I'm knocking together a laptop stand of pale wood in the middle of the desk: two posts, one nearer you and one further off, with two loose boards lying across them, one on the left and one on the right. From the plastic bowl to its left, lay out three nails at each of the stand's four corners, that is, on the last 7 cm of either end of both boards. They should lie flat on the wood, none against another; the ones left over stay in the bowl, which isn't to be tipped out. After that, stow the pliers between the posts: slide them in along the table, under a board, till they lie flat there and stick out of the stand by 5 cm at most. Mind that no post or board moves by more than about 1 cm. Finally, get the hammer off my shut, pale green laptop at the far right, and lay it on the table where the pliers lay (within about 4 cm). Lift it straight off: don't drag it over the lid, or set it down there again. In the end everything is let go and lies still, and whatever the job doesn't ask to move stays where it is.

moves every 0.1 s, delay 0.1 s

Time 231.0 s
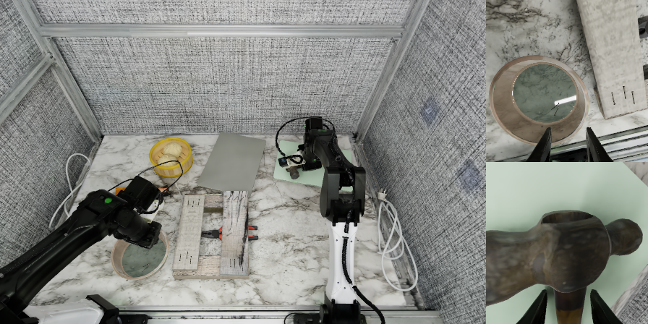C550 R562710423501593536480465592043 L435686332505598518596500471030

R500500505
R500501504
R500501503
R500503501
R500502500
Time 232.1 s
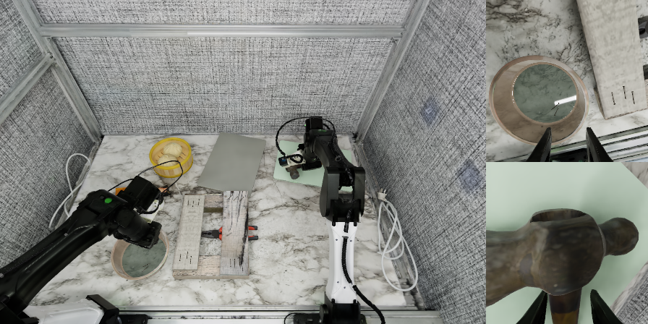C550 R562711424501593536480465591027 L435686332505598518596500471030

R499499501500499500474
R499499501500500500474
R500499501500500500474
R500492501
R500486501
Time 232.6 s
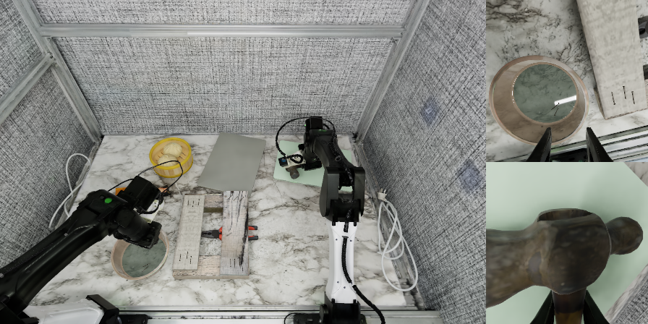C550 R562711424501593536479465591027 L435686332505598518596500471030

R500474501
R500461501
R499448493503501500490
R499436486505502500490
R499446461506504500490
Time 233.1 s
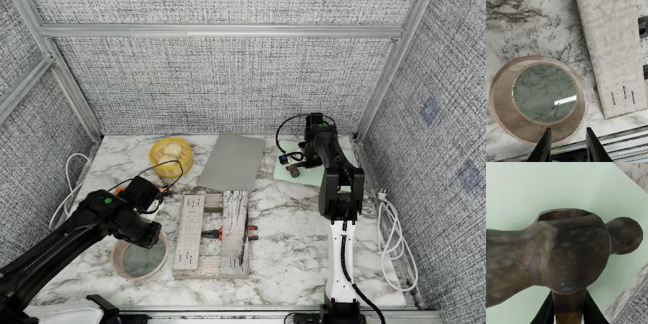C550 R562708422501595530479471593027 L435686332505598518596500471030

R498448439507506500490
R497452426510508500490
R496455430513508500490
R494463440517509500490
R492471442516509500490
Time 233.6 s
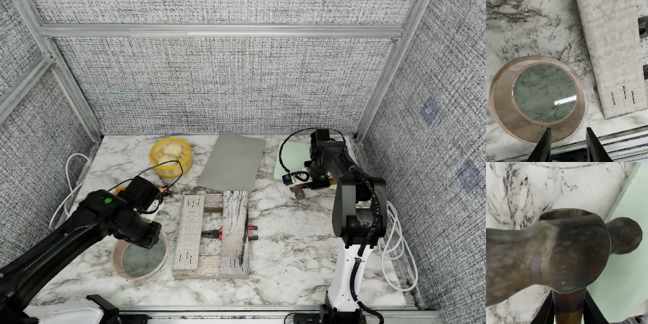C550 R563703388504597524485476596027 L435686332505598518596500471030

R492477439514509500490
R493480437513509501490
R495482435513510501490
R495484434512510500490
R496492439511510500490
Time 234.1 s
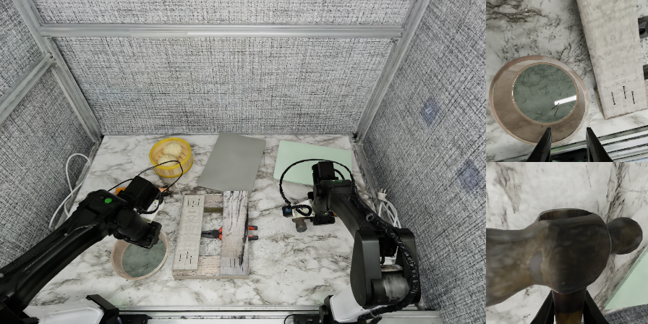C550 R561702356506596529492472596027 L435686332505598518596500471030

R496500444509510500490
R498513459507509501490
R500522473506508501490
R501522491506506500490
R500518504509505500490
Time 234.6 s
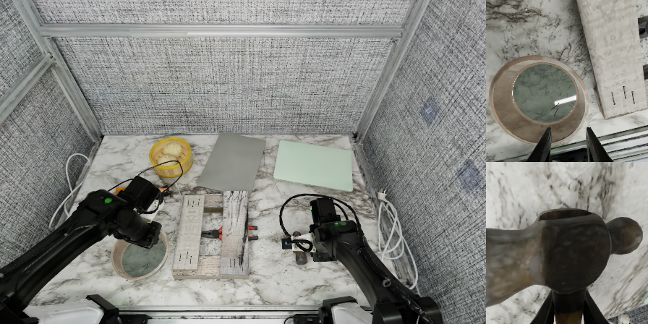C550 R560710335509596527498473596027 L435686332505598518596500471030

R498507515511503501490
R497502518512503501490
R498500517511502501490
R498501514509502501490
R498500512508502501490
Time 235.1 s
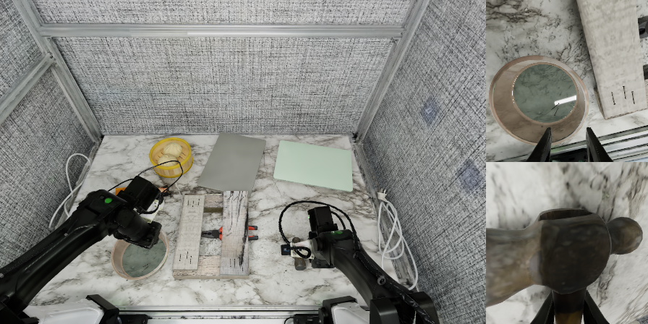C550 R560715336509595531499469595027 L435686332505598518596500471030

R499499510507502501490
R499498507506502501490
R499498505505502500490
R499498505505502500490
R500498505505502500490
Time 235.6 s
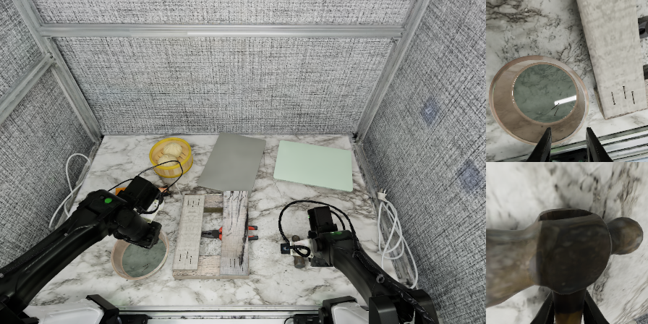C550 R560715337509594533499467594027 L435686332505598518596500471030

R500498504504502500490
R501498503503501500490
R501497502
R501498502
R500498502
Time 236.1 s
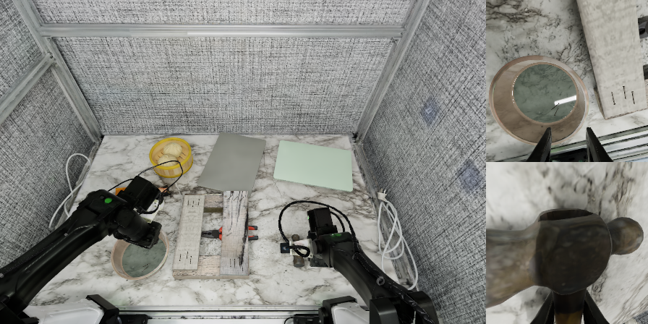C550 R560715338509593535500465594027 L435686332505598518596500471030

R500498502
R500498502
R499498502
R499498502
R499498502
R499498502
R499498502501500500520
R499499502501500500520
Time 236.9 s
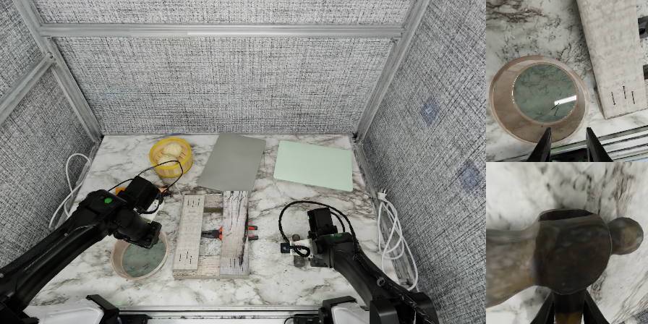C550 R560715338510593535500464593027 L435686332505598518596500471030

R499499501501500500518
R500504495497500500500
R500495489495500499500
R499483485495500499500
R500467485496500499500
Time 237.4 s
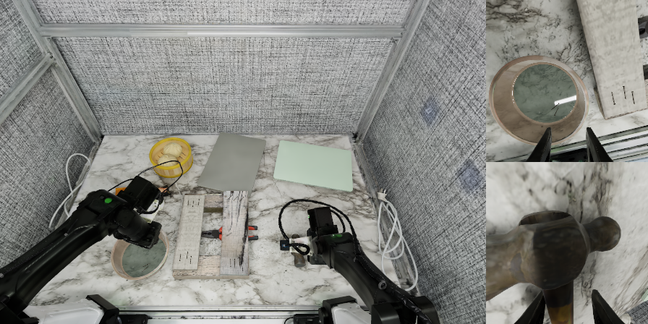C550 R559711340508592539501461592045 L435686332505598518596500471030

R502458486496500499500
R507450493493500498500
R511447497491500498500
R512456498490500497500
R511469495489499497500
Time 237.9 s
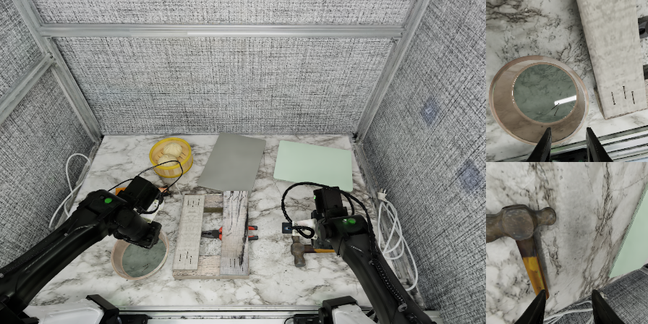C550 R560684346508588546503453588045 L435686332505598518596500471030

R506492487487498498500
R504505484488498498500
R503511484489498498500
R503511486491498499500
R503509489493498499500
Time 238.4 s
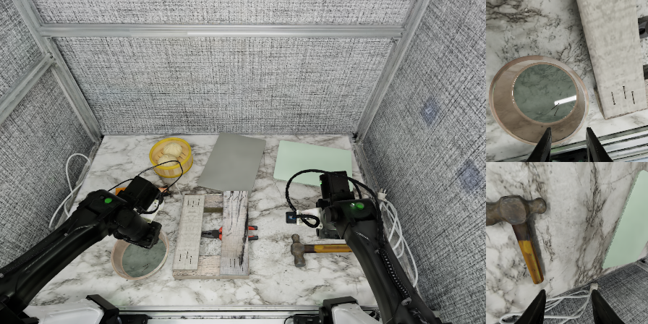C550 R560680345509591541502459591045 L435686332505598518596500471030

R502508491494498499500
R502507492495498499500
R501506494496499499500
R501504497
R500503498
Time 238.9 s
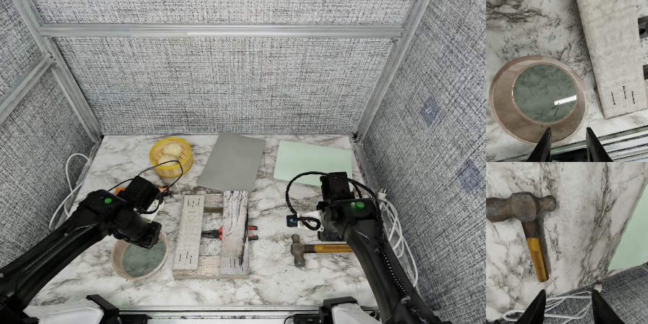C550 R561682343509592537500463593045 L435686332505598518596500471030

R500502499
hold
hold
hold
hold
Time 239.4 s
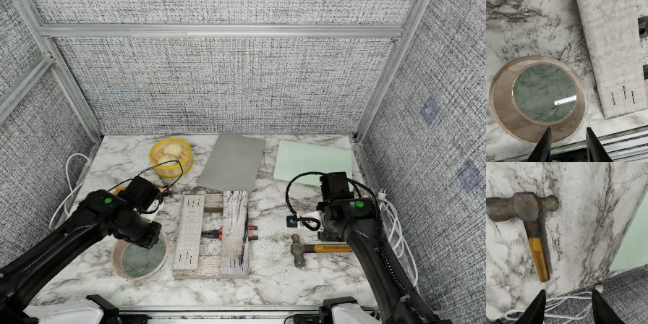C550 R561682343509593536500463593045 L435686332505598518596500471030

hold
hold
hold
hold
hold
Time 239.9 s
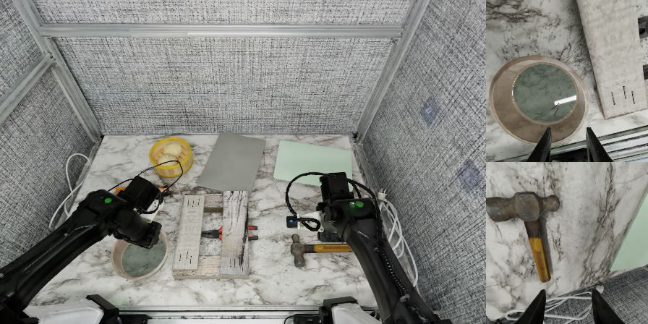C550 R561682342509593536500464593045 L435686332505598518596500471030

hold
hold
hold
hold
hold
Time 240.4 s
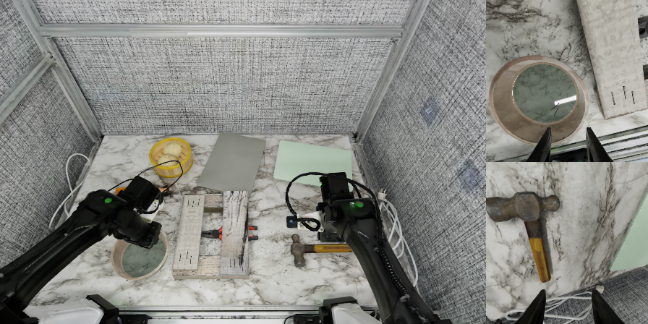C550 R561682342509593536500464593045 L435686332505598518596500471030

done
